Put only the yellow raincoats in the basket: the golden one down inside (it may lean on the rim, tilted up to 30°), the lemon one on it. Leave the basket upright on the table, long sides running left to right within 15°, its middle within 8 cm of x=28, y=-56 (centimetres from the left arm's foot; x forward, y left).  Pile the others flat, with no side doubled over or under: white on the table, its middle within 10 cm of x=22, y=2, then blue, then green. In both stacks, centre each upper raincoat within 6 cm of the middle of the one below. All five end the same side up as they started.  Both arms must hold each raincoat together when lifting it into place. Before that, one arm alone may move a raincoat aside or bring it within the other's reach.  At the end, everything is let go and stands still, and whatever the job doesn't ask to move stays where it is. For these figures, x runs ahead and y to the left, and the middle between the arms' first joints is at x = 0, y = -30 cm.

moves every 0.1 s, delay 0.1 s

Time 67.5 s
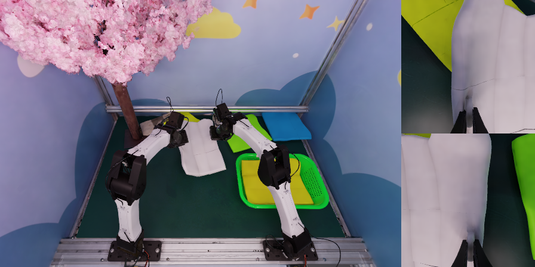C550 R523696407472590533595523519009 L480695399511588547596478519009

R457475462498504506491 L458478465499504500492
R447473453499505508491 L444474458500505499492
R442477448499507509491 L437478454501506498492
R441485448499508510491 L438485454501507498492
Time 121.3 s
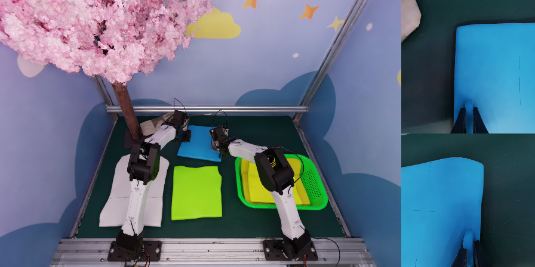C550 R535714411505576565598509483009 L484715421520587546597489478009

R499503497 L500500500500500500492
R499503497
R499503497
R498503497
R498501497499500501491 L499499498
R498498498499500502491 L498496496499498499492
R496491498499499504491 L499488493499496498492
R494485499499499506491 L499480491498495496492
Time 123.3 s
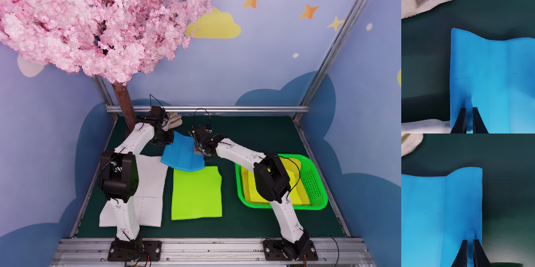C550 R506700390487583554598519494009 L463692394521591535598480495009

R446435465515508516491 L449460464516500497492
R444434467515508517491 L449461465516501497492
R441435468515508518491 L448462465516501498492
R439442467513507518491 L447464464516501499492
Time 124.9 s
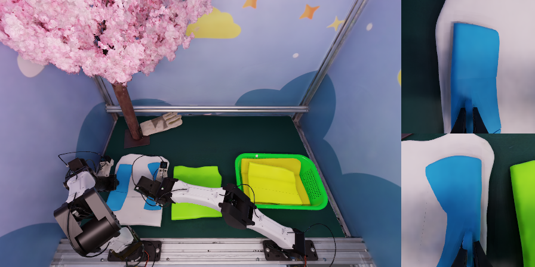C550 R458709347477578558597526503009 L409705346514589543599483503009

R503492511507506501491 L493502515509503507492
R504494509505506501491 L495498515508502505492
R503493508504505501519 L497493514507501503520
R503493508504505501519 L499489514507501502520
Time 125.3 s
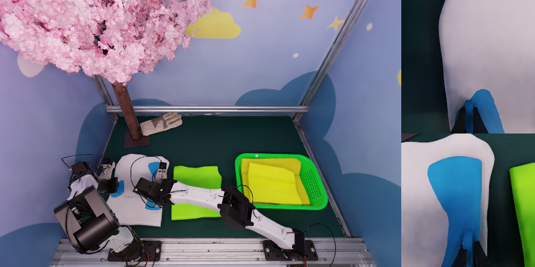C550 R458710348478577560597525503009 L407710346509589544599489500009

R503492508504505502516 L499489513506500501516
R502490507504505502500 L499489512506501501500
R502491507504505502500 L500489511506501501500
R502490507504505503500 L500489511506501501500
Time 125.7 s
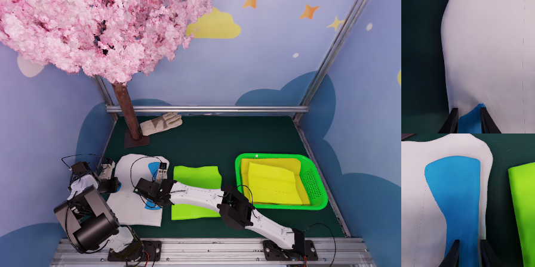C550 R459710348479577560597524503027 L406710347509589545600490501028

R502490507504505502500 L501489510505501501500
R501491506504504502500 L501490508504501500500
R501491506504503501500 L501491507504501500500
R501491505503502501500 L500491506503501501500
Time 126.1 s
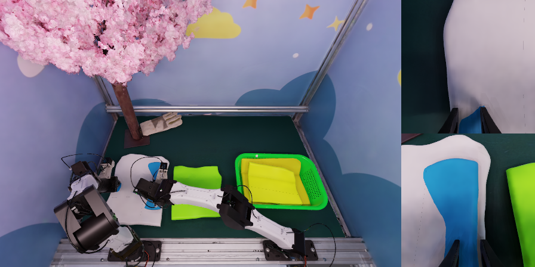C550 R459710348480576561597524501027 L406709348508588546600490501028

R500491503 L499492505503501501500
R499491503 L499493504
R498491502 L498496503
R497492502 L499498501
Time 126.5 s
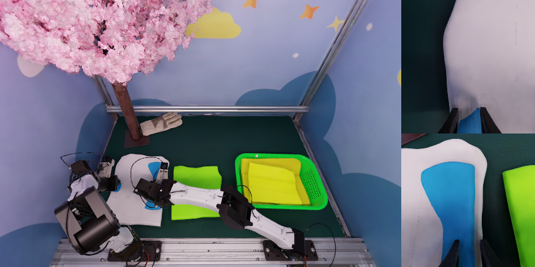C550 R460710349482576563597523500027 L406707349508587549600490500028

R497492501
R496492502501500503500
R496492502501500503500
R496493502
R497493502
R497493501
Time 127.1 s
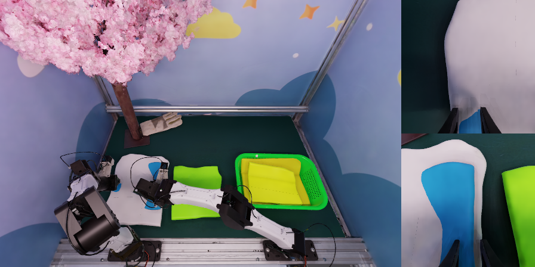C550 R460710349482576563597523500027 L406707349508587549600491500028

R498494501
R499494501
R500495501
R500495500
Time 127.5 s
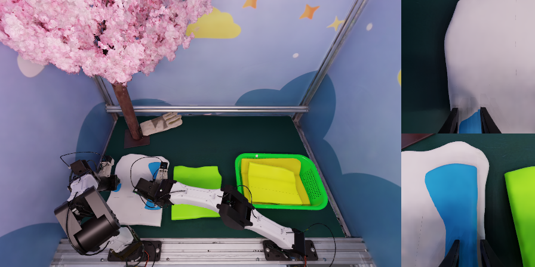C550 R459710349481575563597525500027 L406707349508587549600491500028

R501496500
R501496500
R501496500
R501496500
R501496500
R501496500
R501497500
R501498500
hold
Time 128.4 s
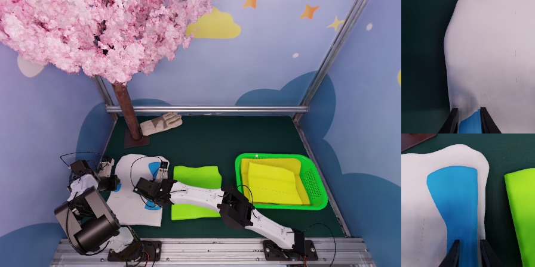C550 R459709350481575564597525500027 L406707349508587549600490500028

hold
hold
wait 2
R500496499500500500524 L500496500500500500519
R500492500500500501524 L500492500500500500519
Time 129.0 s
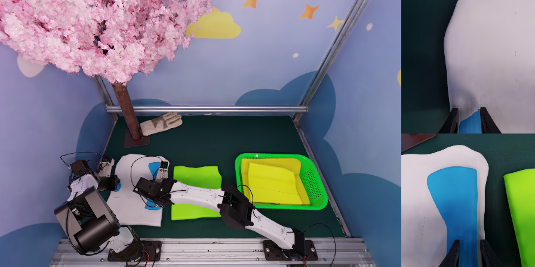C550 R459708350481575564597525500033 L406707349508587549600490500032

R500479500501500503513 L500479500500500500510
R500466499502500505500 L500470500
R507458499502500505500 L508464498
R514457498502499505500 L517465495497500498500
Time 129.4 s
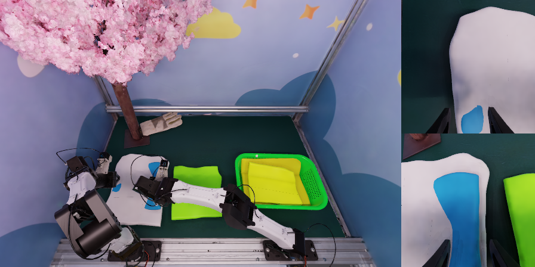C550 R459703350478573564596528500051 L405699351507586551600492500046

R533471496498499500500 L539480490494500496500
R547485496495498497500 L554493488492499495500
R563501496490497493500 L570509484490497494500
R570512493487495491500 L578521481488495494500
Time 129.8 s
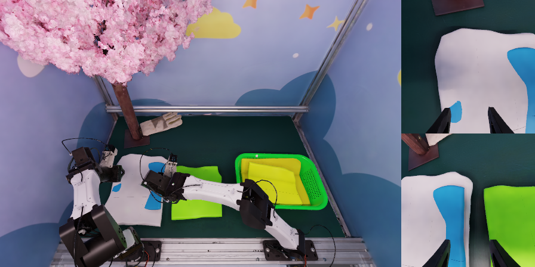C550 R469693349479574564596529499051 L414689352509585552600493495046

R573517491485494490500 L579529479487492494500
R572518488484493491500 L576529482487490495500
R571518486483492491500 L571527486489488496500
R572518485482492490500 L569524490491486497500
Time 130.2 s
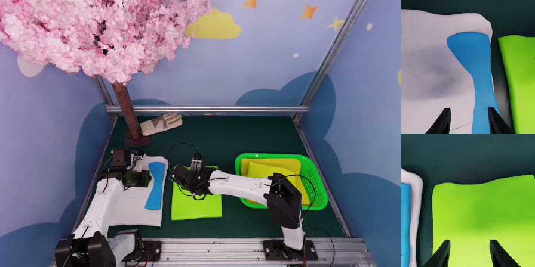C550 R501696348489584553599515495051 L448693346517589541598487488046

R564517486483492491500 L561522494493485498500
R559518485484492490500 L555522496493485499500
R541516486487492492500 L536520500495485500500
R527514486489492494500 L522513504497486500500
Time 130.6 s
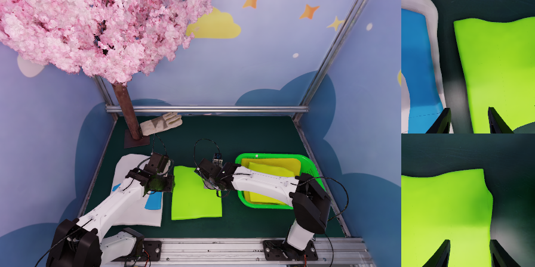C550 R524699346496591542600506495051 L472699341520592533598483489046

R510511489492493496500 L508505509501488500500
R502509490493494498500 L501502510502490501500
R499507492494495498500 L498502508502493501500
R499507493495496499500 L498503507501495502500
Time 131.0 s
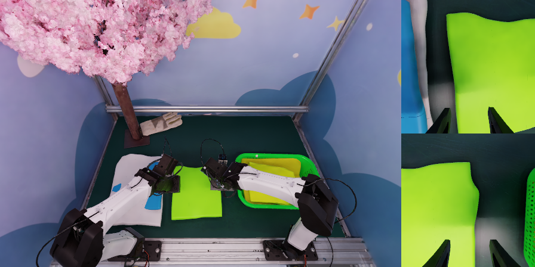C550 R529700345497592538600503499051 L476700341518593532598481498046

R499507493495497499500 L497503506501496502500
R499507494495497499500 L497503506501497502500
R499506494496498499500 L498503504
R500505496497499499500 L498502503
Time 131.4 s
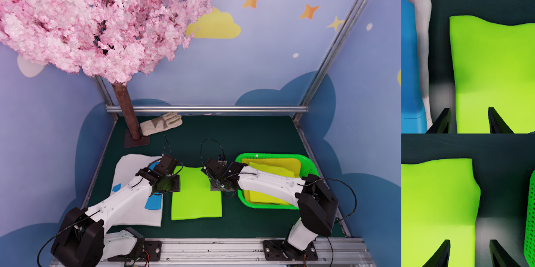C550 R529700344497593536600503501051 L476701342517593533598482501046

R500505498 L499502502
R500504499
R500504500
R500503500
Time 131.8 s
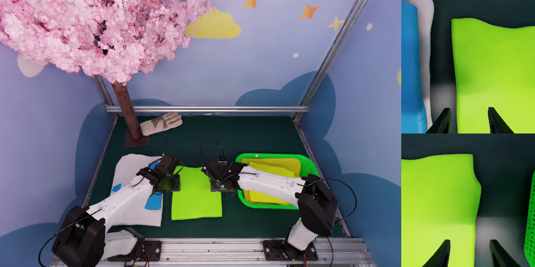C550 R529701343496594534600503502051 L476701343515593534599483502046

R500503500
R500502500
hold
hold
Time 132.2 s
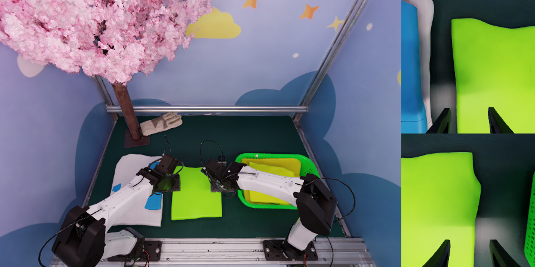C550 R529702343497594533600503501051 L476701343515593534599483502046

hold
R500503501 L499504498
R500506501 L499507498
R501515501500499500500 L498517496500499500500
R502524501501498500500 L497526494
R502529501 L496533492498498501500
R500529503501498501500 L497532494
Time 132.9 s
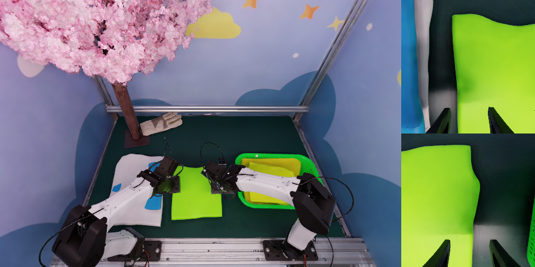C550 R530707342499595532600501502051 L475705342515593534599483502046

R496522505502498502500 L500527498
R495518506502499503500 L500522499
R494514505502499503500 L501517501
R495512504502499503500 L500515500
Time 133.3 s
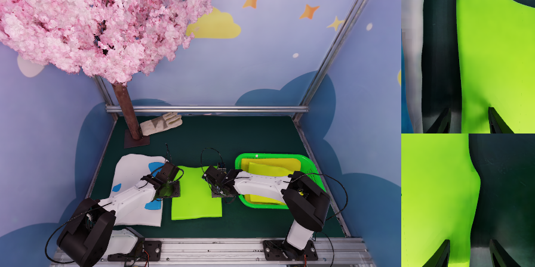C550 R531714342499595532600500503051 L475713341514593533599484503046

R499513502 L500512499
R502514500 L499511498
R504514498 L499508497
R505514496498499497500 L497508495
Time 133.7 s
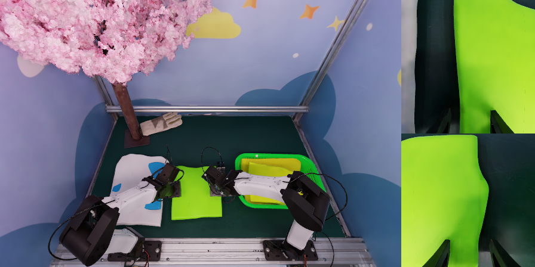C550 R528714344494593536600505504051 L475715342516592535598482503046

R507514495497499497500 L496508493
R507514495497499497500 L496508492
R507514495497499497460 L496508492498499502460
R507514495497499496460 L495508492498499502460
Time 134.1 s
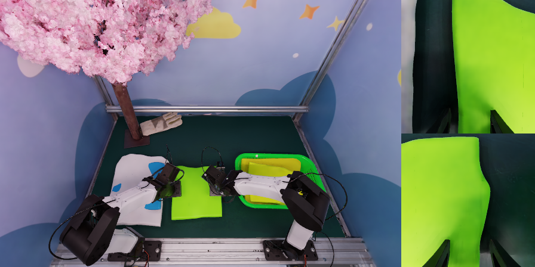C550 R527714345493593537600506504042 L476715343516591537598481503037

R510513493496500495467 L493509490496499503474
R506511493496499497487 L499510487494501500492
R505511492496499498491 L499510488494502500492
R504511491496498498491 L499510488494502500492
